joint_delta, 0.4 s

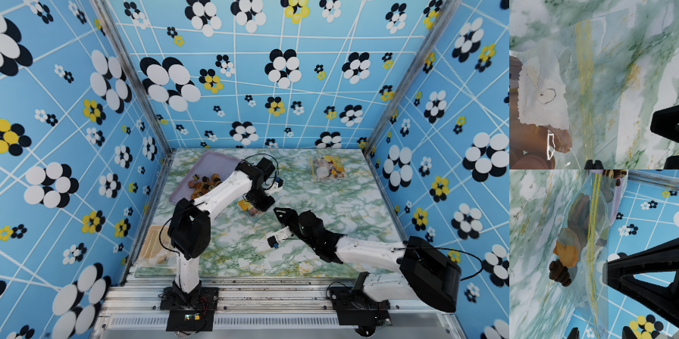R joints 52 77 28 28 12 -99, 273 -22 141, 74 58 -35, 13 40 91, 28. L joints -37 109 97 -68 14 10, 293 29 134, -3 -28 -96, -74 -63 21, 2. Camera -117 67 886, 63 0 -77, 0 -100 -1

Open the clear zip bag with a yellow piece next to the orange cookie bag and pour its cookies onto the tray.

R497519507510497499499 L501503501503500502498
